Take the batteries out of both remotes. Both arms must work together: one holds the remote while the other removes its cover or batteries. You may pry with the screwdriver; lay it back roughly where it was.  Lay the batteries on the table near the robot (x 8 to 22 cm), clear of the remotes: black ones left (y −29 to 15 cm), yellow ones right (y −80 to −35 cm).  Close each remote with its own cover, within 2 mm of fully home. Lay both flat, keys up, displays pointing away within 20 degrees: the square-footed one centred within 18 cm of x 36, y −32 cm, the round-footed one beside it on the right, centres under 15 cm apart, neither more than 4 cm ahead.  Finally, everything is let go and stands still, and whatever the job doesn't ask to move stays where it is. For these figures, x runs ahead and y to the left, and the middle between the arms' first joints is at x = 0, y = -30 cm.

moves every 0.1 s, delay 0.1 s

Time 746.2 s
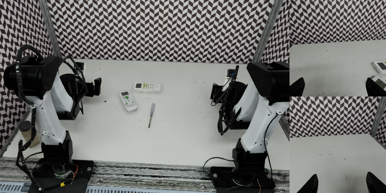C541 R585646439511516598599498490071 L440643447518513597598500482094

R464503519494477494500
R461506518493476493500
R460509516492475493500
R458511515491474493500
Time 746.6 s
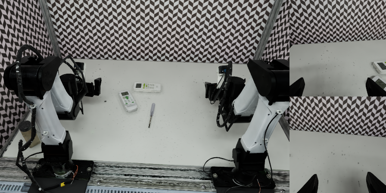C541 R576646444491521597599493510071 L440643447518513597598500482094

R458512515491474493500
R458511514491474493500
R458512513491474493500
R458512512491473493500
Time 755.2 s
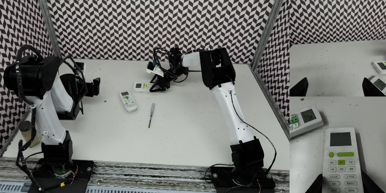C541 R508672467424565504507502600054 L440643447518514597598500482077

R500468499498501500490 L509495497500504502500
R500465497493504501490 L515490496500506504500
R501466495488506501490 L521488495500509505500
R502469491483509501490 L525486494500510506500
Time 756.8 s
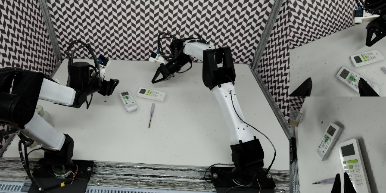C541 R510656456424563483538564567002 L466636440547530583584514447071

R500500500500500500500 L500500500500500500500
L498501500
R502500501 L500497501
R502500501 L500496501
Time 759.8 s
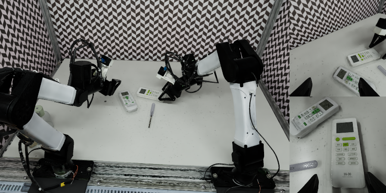C541 R520668448428567518531507595070 L467637439549531581582515445071

R501483506506501501500
R501490505504501501500
R501498502
R501503499
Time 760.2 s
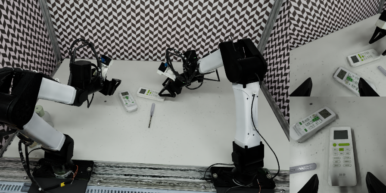C541 R520663450428565523531501595070 L467636439549531581582515445071

R501504498
R500502499
hold
hold
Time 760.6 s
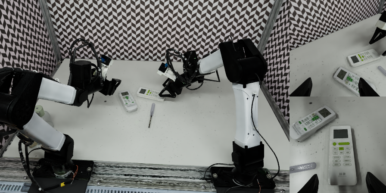C541 R521663449428565523531501595070 L467636439549531581582515445071

R496502501
R493504502
R486508505
R482511508
R482512507
R482515507498499500500
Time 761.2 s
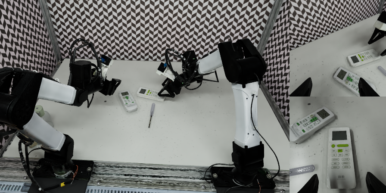C541 R519664450428565524532501595070 L467636439549531581582515445071

R485516507
R486516508
R488516505
R489515504
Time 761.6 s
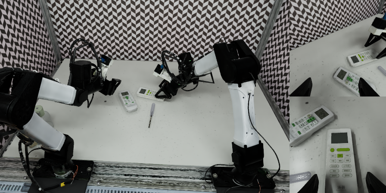C541 R516667452428566523532501595070 L467636439549531581582515445071

R490514504
R491514504
R491514503
R491514503
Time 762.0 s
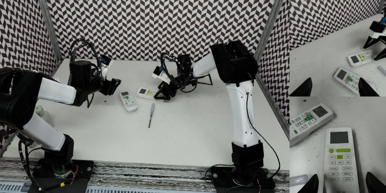C541 R515669452428565523532501595070 L467636439549531581582515445071

R491511502
R492510502
R493508502
R493508501
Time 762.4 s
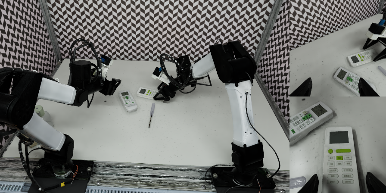C541 R515670452428565523532501595070 L467636439549531582582515445071

R493508501
R493508501
R494507501
R496504501
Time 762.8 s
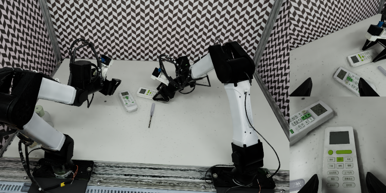C541 R514672452428566523531502595070 L467636439549531582582515445071

hold
hold
hold
hold
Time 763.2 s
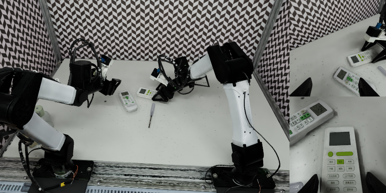C541 R513672453428566522531502595070 L467636439549531582582515445071

hold
hold
R500500500500500500460
R500500500500500500460
R501500500500500500460
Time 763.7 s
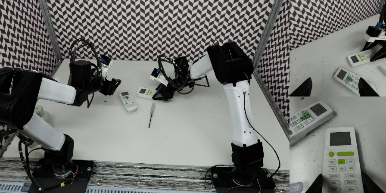C541 R513672453428566522531502595054 L467636439549531582582515445071

R500500500500500500460
R500500500500500500460
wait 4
R500495500 L502499499
R500490500 L504499498500502501500
R501480499498500500490 L505498498
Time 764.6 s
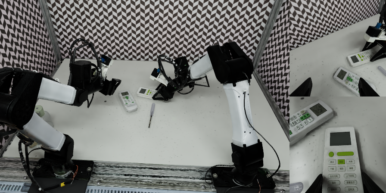C541 R513672453428566522531502595055 L467636439549531582582515445071

R501469498497501500490 L507498498499503502500
R501466496491504501490 L509500496498504503500
R502464494487506502490 L511502495497505504500
R502465492482508503490 L513504492496506505500
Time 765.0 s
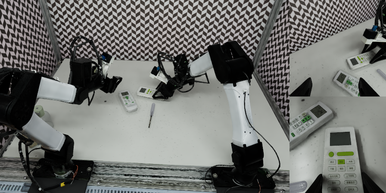C541 R513670453429568519533508594055 L469633440550529581581515444071

R503468490479509504490 L515504491495507506500
R503470487476510505490 L517504490495508507500
R503472484474510506490 L517504490495508507500
R503473483473511506490 L518506489494509508500
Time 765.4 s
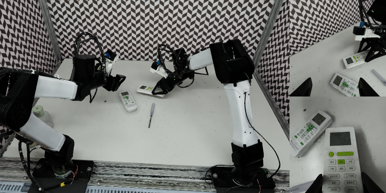C541 R513665452430571513542525587055 L474630439554531578578517439071

R504474484473511506490 L517507489494509508500
R504476484472511506490 L518506489494509508500
R504477483472511506490 L518507488494510508500
R504480483471511506490 L519508488494510508500
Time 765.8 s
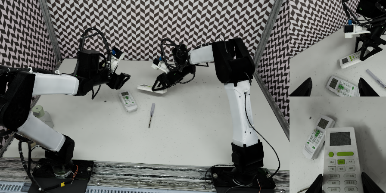C541 R513660450429571506551545574055 L479627438558534574572520434071

R504483481470511506490 L519509488494510509500
R504485481469511506490 L519511488493510509500
R504487481468511506490 L519512488492510509500
R504488481468510506490 L519514488492510509500
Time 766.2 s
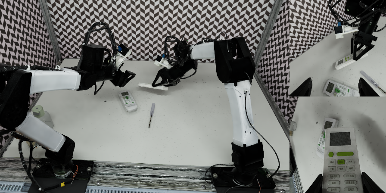C541 R514656448427569498556561555055 L485624436563537569566523428071

R504488481468510506490 L519515488492510509500
R503486481468511506490 L519515487492510509500
R503485481468511506490 L518515488492510510500
R503484481468511507490 L518514488492510510500
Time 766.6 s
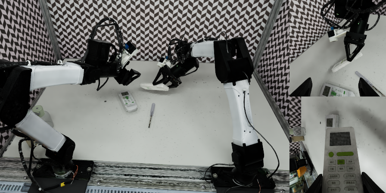C541 R515654445425565489560574531055 L491622434566541563559524423071

R503483482468511507490 L518514488492510510500
R503483482468511507490 L518515487492511510500
R503483483468512507490 L518515486492511510500
R502482483469512507490 L518515486492511510500
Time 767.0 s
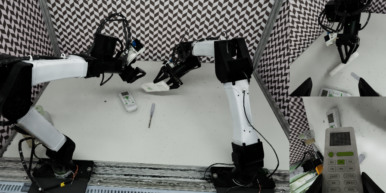C541 R515651442422560482560580505055 L497619433569545557551526418071

R502482484468512507490 L518515486493511510500
R502482484468511507490 L518515486493511510500
R503481483468511507490 L517515486492510510500
R503481484468512507490 L517515486492510509500
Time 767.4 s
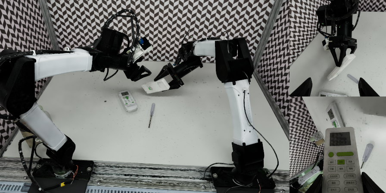C541 R516648440418553478557580479055 L503617431571550550542527414071

R503480485468512508490 L516515486492510509500
R503481484467512508490 L516516487492510509500
R504481482466512507490 L516517487492510510500
R504480482467513507490 L516517487493510510500
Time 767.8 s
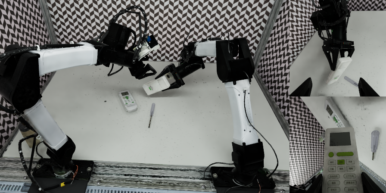C541 R516646438414544476550573454055 L509615430572553544535527410071

R504477482467513507490 L515517487493509509500
R504472484469513508490 L513520488493508508500
R503465487472513509490 L511522490493507508500
R503462489474513510490 L510524492493506507500
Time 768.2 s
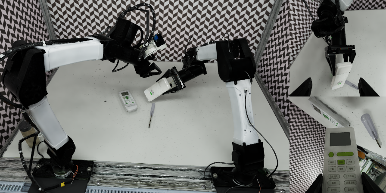C541 R517647434410536474543555428055 L514614429573557539528527408071

R503463489475512509490 L510524493494505507500
R502468492481509508490 L507521493494504506500
R503471492481509508490 L506520493495504505500
R503472492481509508490 L505519494495504505500
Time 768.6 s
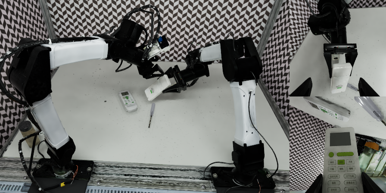C541 R517643433407529478533540414055 L516616428572559536526526407071

R504474491483508508490 L504519494495503505500
R503473494486506508490 L505519494495503505500
R503474495489505508490 L505519494496503505500
R504476494492503507490 L505519495496503504500
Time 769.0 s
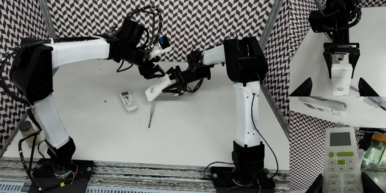C541 R517641431405524481525526407055 L517617428572559536525526407071

R504478493495502507490 L504520496496503504500
R504479494497501506490 L503518497496502504500
R504480493498500506490 L503517496496502504500
R504481492499499506490 L503515496497502504500
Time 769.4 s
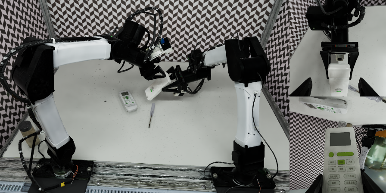C541 R517640432404523483522522405055 L518618428572560535524526406071

R504481492499499506490 L503515496497502504500
R504483493499499505490 L502515496497502504500
R502488494500499504490 L501513497497502503500
R501496495 L499509497498501503500
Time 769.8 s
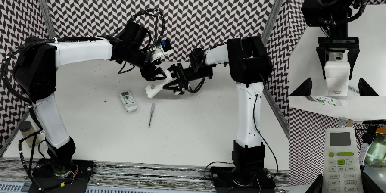C541 R518636431403519483521522405055 L519620428571561534523525406071

R500501497 L499506497
R500503499 L499504497
R500502500 L499503498
R500502501 L499502499
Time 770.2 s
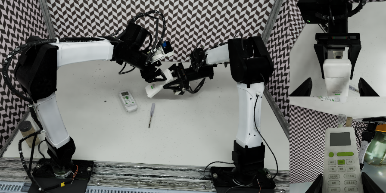C541 R518635430403517482521522405055 L519622427571563532522524405071

R500502501
R500502501
R499502501
R499502501
R500502501
R500502501
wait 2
L501502501
L503504503
L506507505
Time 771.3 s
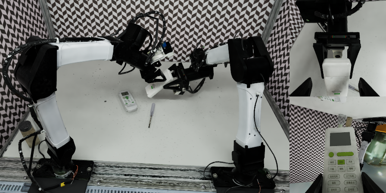C541 R518635430403517482522523405055 L519622427570564532521524405071

L508508506
L509505506501501498500
L509501507502500497500
L510498507502500496500
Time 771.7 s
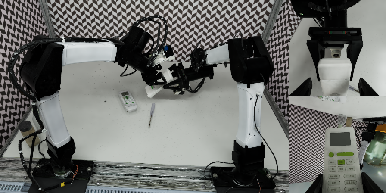C541 R518635430403517482522523405055 L520626428569566530521522405071

L510499507502500496500
L509499505502501497500
L509497504502501497500
L509496504502501497500
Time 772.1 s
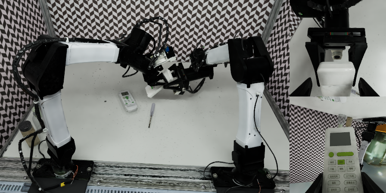C541 R518635430403517482521523405055 L521628429569566530521522405071

L508494503502500497500
L507493503502500497500
L506491503502500497500
L505491504502500496500
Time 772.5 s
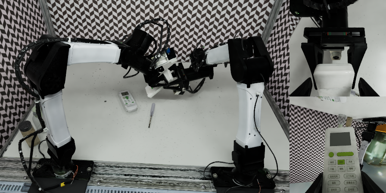C541 R518635430403517482521523405055 L522629429569566530520522405071

L505491504502500496500
L504492504502500497500
L503493503502500497500
L503495502
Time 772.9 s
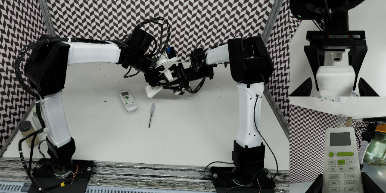C541 R518635430403517482522522405055 L523628430570564531520523405071

L502497502
hold
hold
hold
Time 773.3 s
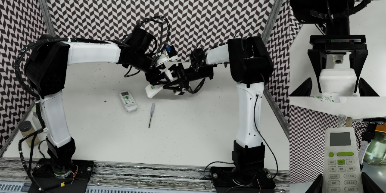C541 R518635430403517482522522405055 L523627430571563531521524405071

L499501500499499500494
L499501500500499500494
L499501500500500501488
L499501500500500501488
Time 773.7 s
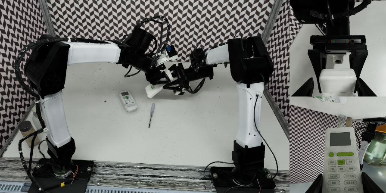C541 R518635430403517482521522405055 L523627430571563531521523405063

L499501500500500501488
L498500502501499501488
L498500502501499501488
L498500502501499501494
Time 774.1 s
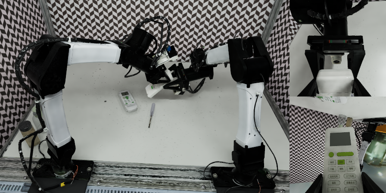C541 R518635430403517482521523405055 L524627429572563530520523405054

L498500502501499501494
L499500501501499501494
L499499501501499501504
hold
L498500502
L498500502
L498499502
L499500501
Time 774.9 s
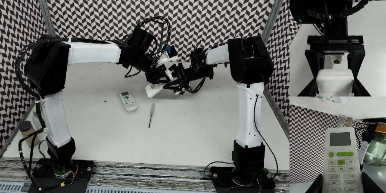C541 R518635430403517482521523405055 L524627429572563530520523405054

L500499501
L501498500
L503495500
L505493500
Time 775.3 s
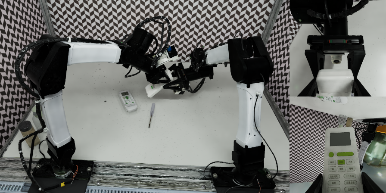C541 R518635430403517482521524405055 L524627430571563531520524405054

L506491500
L508490500
L508489500
R500503500 L509490500500501497500
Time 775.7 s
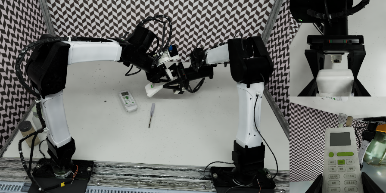C541 R518634430403516482521524405055 L524626430569565531520524405054

R500503500 L509490500500501496500
R500504500 L509490500500501496500
R501504500 L508491500501501496500
R501504500 L508491500501501496500
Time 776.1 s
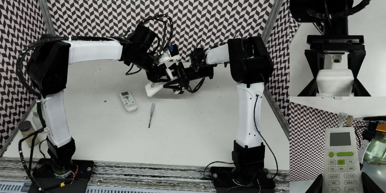C541 R518634430403515482521524405055 L524626430568566531520523405054

R501504500 L509490500501501495500
R500503500 L508490500501501495500
R500503500 L508491500501501495500
R500503500 L508491500501501495500
R500503500 L507491501501501496500
R500502500 L507490501501501496500
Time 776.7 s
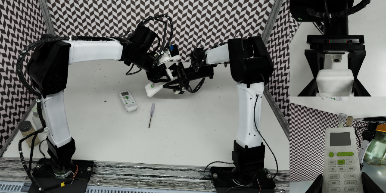C541 R518634430403516482521523405055 L524626430568567531521523405054

R501502500 L507490501501501496500
L506490500501501496500
L506490500501501496500
L506490500502501496500
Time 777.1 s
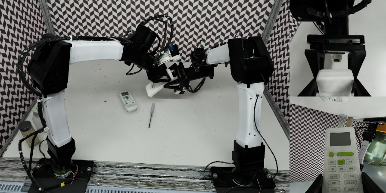C541 R519634430403517483521523405055 L524627430568567531521523405054

L505490500502501496500
L505490500502501496500
L505491500502501496500
L505491500502501497500
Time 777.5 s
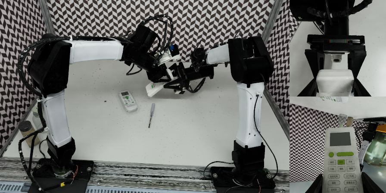C541 R519634430403517483521523405055 L524627430568567531521522405054

L505491500502501497500
L504491500502501497500
L504491500502501497500
L504492500502501497500
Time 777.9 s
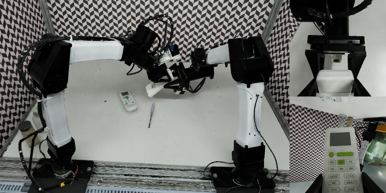C541 R519634430403517483521523405055 L525626430568566531522522405054

L503493501502502498500
L502494501502502498500
R498495499500499503490 L491508502500499504500
R497490497500499505490 L480533498494497512500
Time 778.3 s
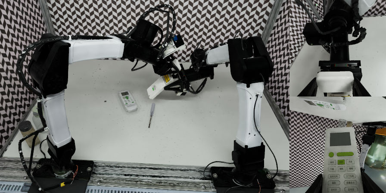C541 R519638431404522484521521404055 L532614431578553533521527406054

R498489497500499506490 L478544495491497515500
R499489498500499506490 L478544495490497515500
R499487499501499505490 L480541494491497514500
R499488499501499504490 L484531494492498511500
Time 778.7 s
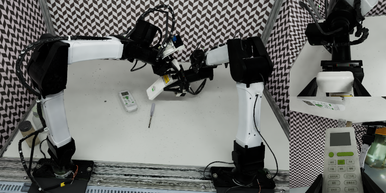C541 R519638430404521483521520404055 L530617431576555533521527406054

R500490500501500503490 L489522494494499508500
R500492500 L493515495495500506500
R500493500 L496510496496500504500
R501495500 L498507497497500502500
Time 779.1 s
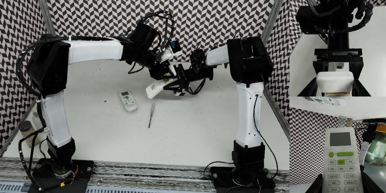C541 R518637430403518483521520404055 L527622430572561532521525405054

R501495499 L498506497498500502500
R501495499 L498506497498500502500
R501495499 L498506498498500502500
R500496500 L497506498498500502500
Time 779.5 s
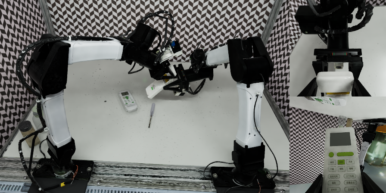C541 R518636430403518483521521404055 L527622430573561532521525405054

R500496500 L497506498498500502500
R500496500 L497506498498500502500
R500497500 L497506499498499502500
R500497500 L497506499498499503500
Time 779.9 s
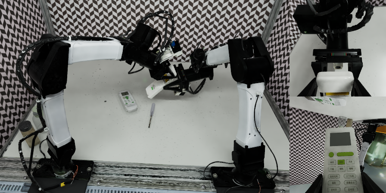C541 R518636430403519483521521405055 L527622429573561531520524405054

R500497500 L497506499498499503500
R500497500 L497506499
R500497500 L498505500
R500498500 L498505500
